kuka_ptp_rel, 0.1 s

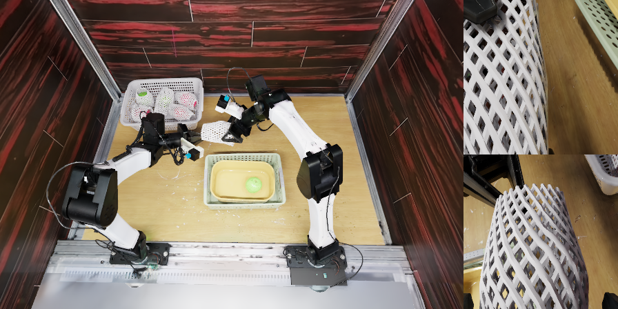R joints 24 121 115 -59 -39 -38, 396 2 205, 3 71 -71, 96 -22 -19, 88. L joints -12 96 53 13 49 96, 390 97 167, 40 -85 -34, -43 15 -89, 3. Camera -102 -33 916, 49 2 -87, 2 -100 -2

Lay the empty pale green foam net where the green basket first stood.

R: PTP_REL {A1 0.00, A2 -0.10, A3 -0.20, A4 0.15, A5 0.04, A6 0.12}
R: GRIP(88.5)
L: GRIP(0.0)
